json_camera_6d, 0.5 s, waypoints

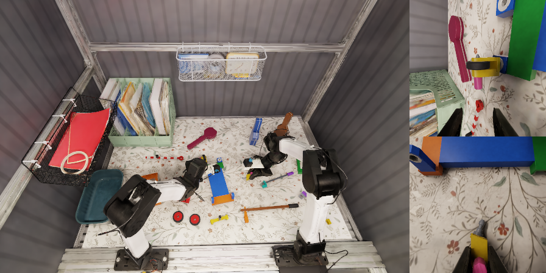R 226 187 953, -57 64 52, -23 -73 65, 17. L -44 132 946, 4 -32 95, 13 94 31, 33. Camera 894, 0 -63 -78
{"right": {"position": [0.226, 0.187, 0.953], "rotation": [-0.793, -0.247, -0.557, -0.226, -0.730, 0.645], "gripper": 0.017}, "left": {"position": [-0.044, 0.132, 0.946], "rotation": [0.991, -0.112, -0.077, 0.130, 0.942, 0.310], "gripper": 0.033}}

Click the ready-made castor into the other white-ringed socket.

{"right": {"position": [0.226, 0.185, 0.952], "rotation": [-0.790, -0.250, -0.560, -0.226, -0.730, 0.645], "gripper": 0.000}, "left": {"position": [-0.044, 0.132, 0.946], "rotation": [0.991, -0.112, -0.077, 0.130, 0.942, 0.310], "gripper": 0.033}}
